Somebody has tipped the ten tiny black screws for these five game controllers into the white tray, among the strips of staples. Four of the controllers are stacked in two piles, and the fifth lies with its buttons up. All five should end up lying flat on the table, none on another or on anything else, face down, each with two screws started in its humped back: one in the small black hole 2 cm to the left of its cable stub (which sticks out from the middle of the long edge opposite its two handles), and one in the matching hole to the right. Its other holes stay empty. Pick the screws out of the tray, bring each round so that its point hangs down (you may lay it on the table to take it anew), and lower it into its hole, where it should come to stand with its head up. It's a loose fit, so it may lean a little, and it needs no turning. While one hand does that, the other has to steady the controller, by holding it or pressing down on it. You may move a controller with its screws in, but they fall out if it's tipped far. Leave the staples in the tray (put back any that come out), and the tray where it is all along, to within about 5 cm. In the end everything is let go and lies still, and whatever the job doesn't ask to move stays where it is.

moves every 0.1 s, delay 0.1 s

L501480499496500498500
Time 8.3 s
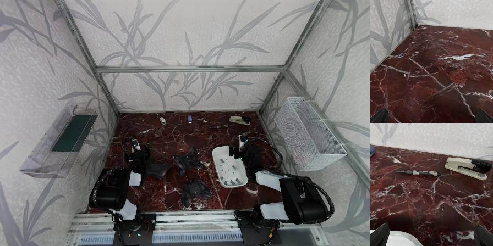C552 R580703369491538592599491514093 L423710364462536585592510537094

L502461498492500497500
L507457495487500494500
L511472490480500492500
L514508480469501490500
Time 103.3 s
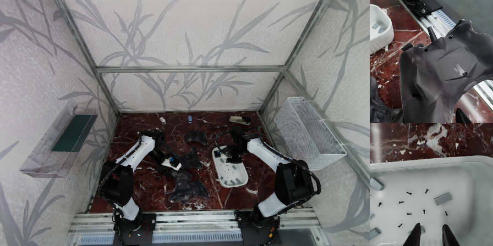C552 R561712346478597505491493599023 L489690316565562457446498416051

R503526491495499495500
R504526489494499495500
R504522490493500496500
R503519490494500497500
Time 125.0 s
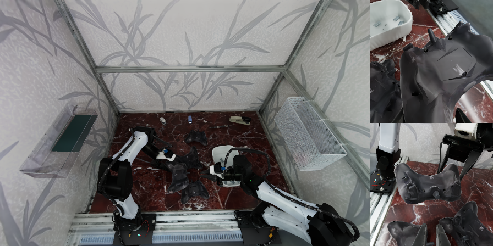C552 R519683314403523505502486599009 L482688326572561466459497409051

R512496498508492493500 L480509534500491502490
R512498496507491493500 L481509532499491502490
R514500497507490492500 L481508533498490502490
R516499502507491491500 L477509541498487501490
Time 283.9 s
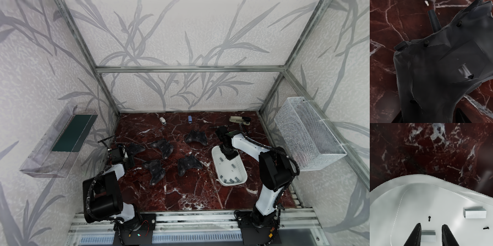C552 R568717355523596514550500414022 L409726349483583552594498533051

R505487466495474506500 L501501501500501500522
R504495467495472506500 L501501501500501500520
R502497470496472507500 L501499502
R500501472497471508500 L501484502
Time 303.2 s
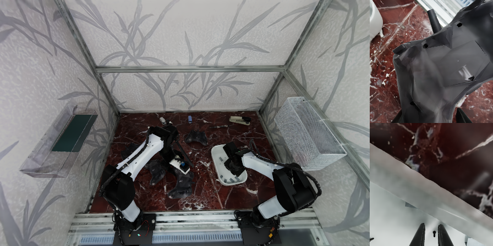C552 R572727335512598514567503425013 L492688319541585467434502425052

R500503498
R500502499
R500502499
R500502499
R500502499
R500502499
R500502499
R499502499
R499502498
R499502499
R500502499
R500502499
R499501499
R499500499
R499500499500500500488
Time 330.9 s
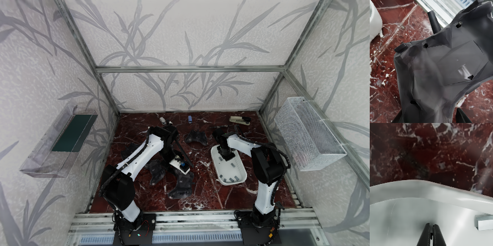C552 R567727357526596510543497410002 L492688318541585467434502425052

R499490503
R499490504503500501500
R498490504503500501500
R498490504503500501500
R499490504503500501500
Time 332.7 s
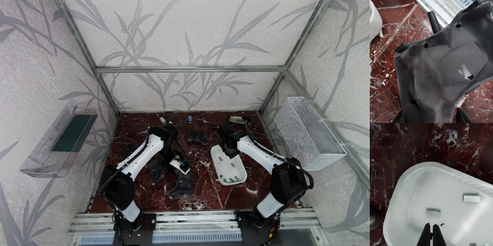C552 R564705354517594529556515419002 L492688318541585467434502425052

R486493491517479498500
R484490496519479499500
R483489498520479500500
R483489498520479500500
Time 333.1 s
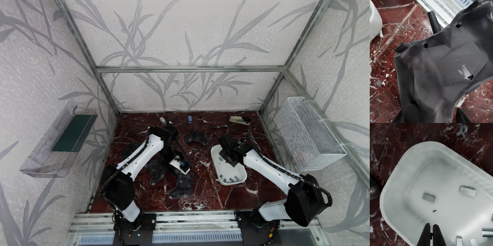C552 R560702346509589544572524435002 L492688318541585467434502425052

R482489497521479501500
R481488497521479501500
R480487497521479501500
R479486498522480501500
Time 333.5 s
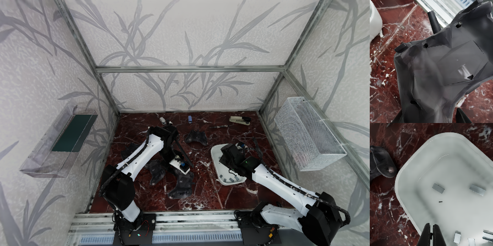C552 R557699340496581558583535457002 L492688318541585467434502425052

R478485497522480502500
R478484497522480502500
R478483497522480502500
R477482496522479503500
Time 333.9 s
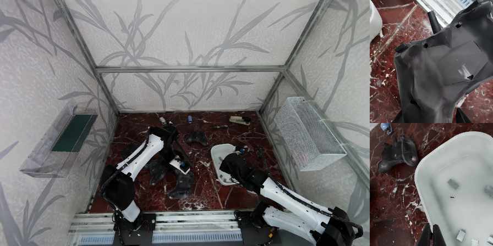C552 R552697336481570569589541482002 L492688318541585467434502425052

R476482494522479503500
R474481493521478504500
R473480491521477504500
R472480491521477505500
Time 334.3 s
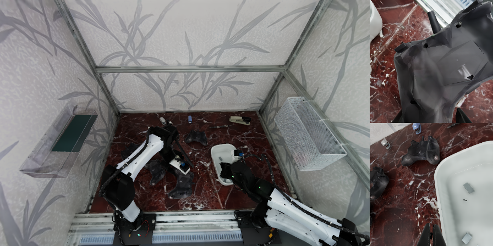C552 R548694331466558574590543508002 L492688318541585467434502425052

R472479489521477505500
R471479488522477505500
R472477487522476505500
R472476486522476506500
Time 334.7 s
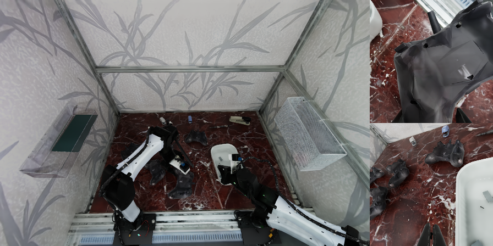C552 R543691327449545574585541533002 L492688318541585467434502425052

R472475485522476506500
R472474484522476506500
R472474482523475507499
R473474481523475507500
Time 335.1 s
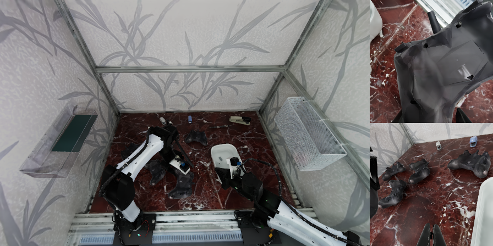C552 R538687322433532567574536556002 L492688318541585467434502425052

R474473480523475507500
R474471480523475507500
R475470480524475508499
R476472479524475508500
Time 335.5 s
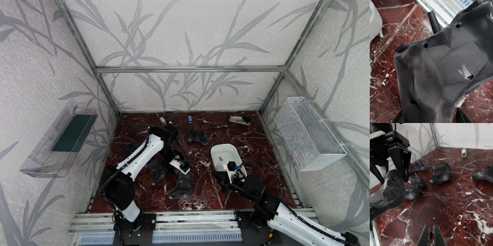C552 R532684316419521555559527576002 L492688318541585467434502425052

R477474478524475507499
R476474477524475508499
R477474478523476508500
R483477483519481508500
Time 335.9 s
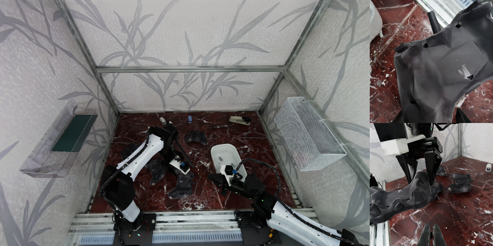C552 R526680311408512538539516591002 L492688318541585467434502425052

R485480488517485508499
R486482491516488508499
R486485493514490507500
R487487494513491507499
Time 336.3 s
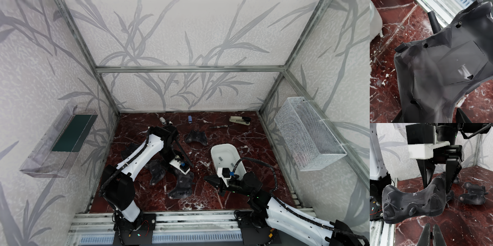C552 R521679309404507526527508596002 L492688318541585467434502425052

R489485494512492507499
R489483494512492508500
R489483493512492508500
R490484494511493507499
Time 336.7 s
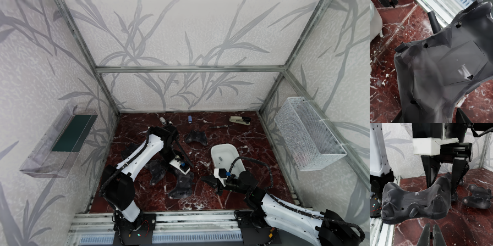C552 R518681309402507521521504598002 L492688318541585467434502425052

R493482495510495507499
R496481496509496507500
R496482496508497507500
R497483497507497507499
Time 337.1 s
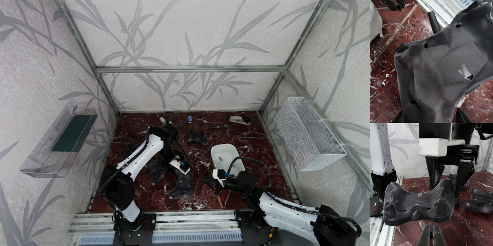C552 R517681308402505518518501598002 L492688318541585467434502425052

R497484497507498506500
R498486498506498505500
R499487498505499505499
R499490499503499504500
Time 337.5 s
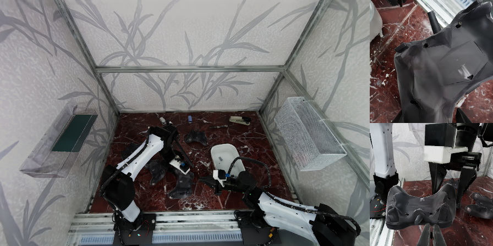C552 R516678307401502516516498599002 L492688318541585467434502425052

R499494500502500503500
R500498500
hold
hold
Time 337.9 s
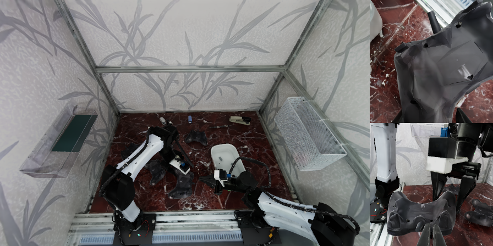C552 R516676307401498516516495599002 L492688318541585467434502425052

R500502500
R500503500
R500502500
R501502501
R501502501
R501503501
R501502501
R496497504501502501499
R492491507503503504499
R487491508503503504499
R484489508504503504499
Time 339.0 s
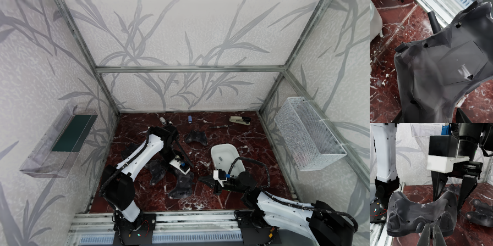C552 R515677307401498516516496599002 L492688318541585467434502425052

R483485508504502505499
R483484508504502505500
R485488506503501504500
R487491504502501503500
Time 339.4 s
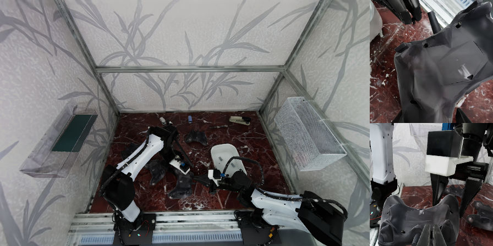C552 R510677308401498516516496599002 L492688318541585467434502425052

R489493503502500502499
R490494503
R493496503501500501500
R495498503501501500499
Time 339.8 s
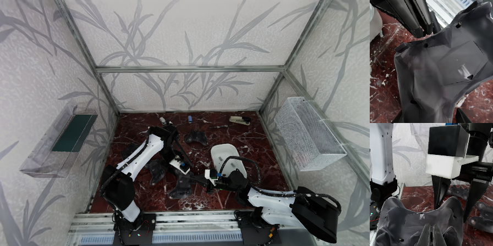C552 R507678308401498515515496599002 L492688318541585467434502425052

R496499504500501500499
R496499504
R496499503
R497498503
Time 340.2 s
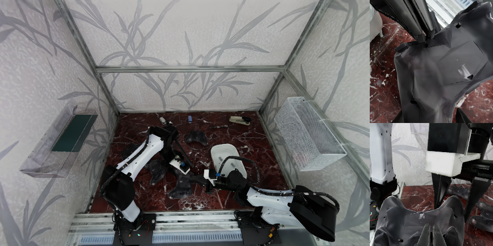C552 R506679308401499515515497599002 L492688318541585467434502425052

R497498503
R497498503
R497497503
R498496502
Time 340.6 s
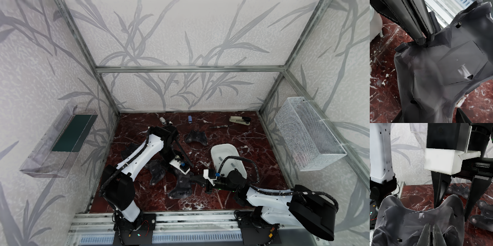C552 R506679309401500515515497599002 L492688318541585467434502425052

R498495501
R499497501
hold
hold
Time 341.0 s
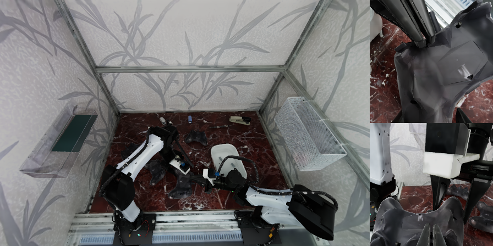C552 R505678309401499515515497599002 L492688318541585467434502425052

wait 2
R501501500
R501503500
R501505500499500499500
R501507500
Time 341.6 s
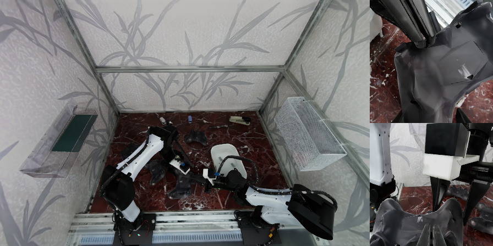C552 R505678309401498515515496599002 L492688318541585467434502425052

R501507500499500498499
R501509500498500497499
R502507500
R502507500
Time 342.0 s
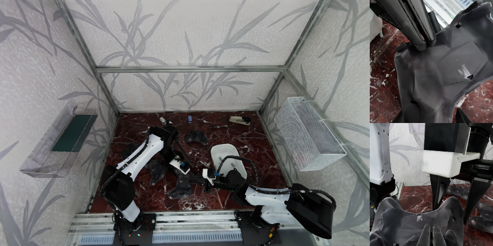C552 R505679309401499515515497599002 L492688318541585467434502425052

R502507499
R501507499
R501507499
R502507499
R502507499
R501506499
R501505498
R501505498
R501505498
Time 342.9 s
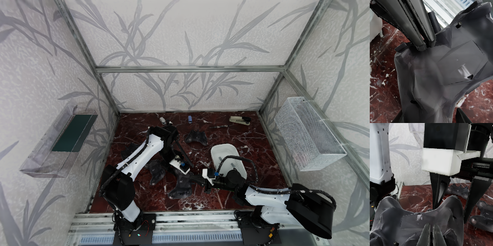C552 R505679309401500515515497599002 L492688318541585467434502425052

R501505499
R501505499
R501504499
R501504499
R501504499
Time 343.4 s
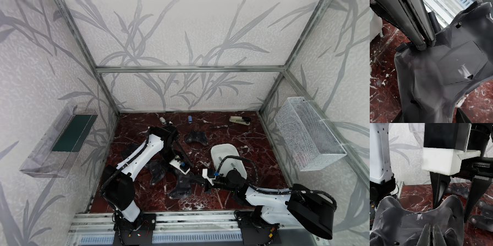C552 R505679309401500515515497599002 L492688318541585467434502425052

R501504499
R501504499
R500504499
R500503499
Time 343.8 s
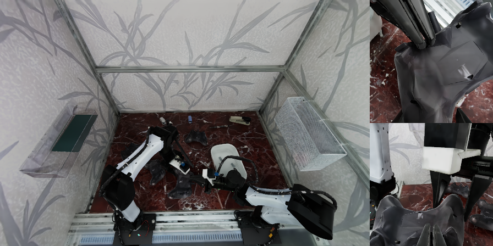C552 R505680309401500515515497599002 L492688318541585467434502425052

R500503500
R500502500
R500502500
R500502500
R500502500
R500502500
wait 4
R500502500502500499500
R500502500504500499500
R500502500504500499499
hold
R500501500501500499514
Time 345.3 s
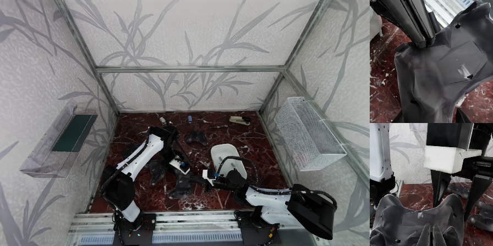C552 R505680309401500515515495599002 L492688319541585467434502425052

R500501500501500499508
R499501500500500500505
R500501501
R500500502
